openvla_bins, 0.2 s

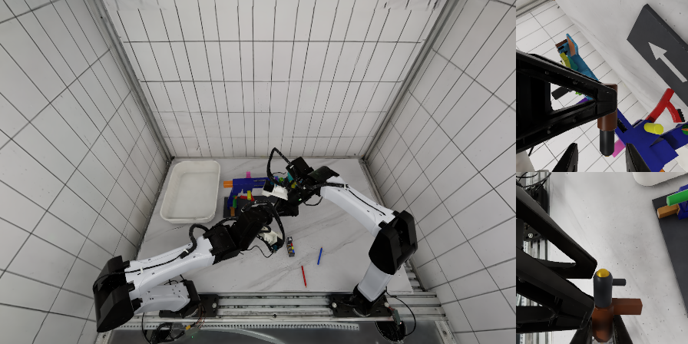R 61 150 771, -65 60 47, 13 -52 84, 14. L 24 137 746, 39 -30 87, -62 61 49, 33. Camera 893, 0 -65 -76

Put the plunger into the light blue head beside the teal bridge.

128 128 128 128 128 128 0 129 128 134 127 127 128 91
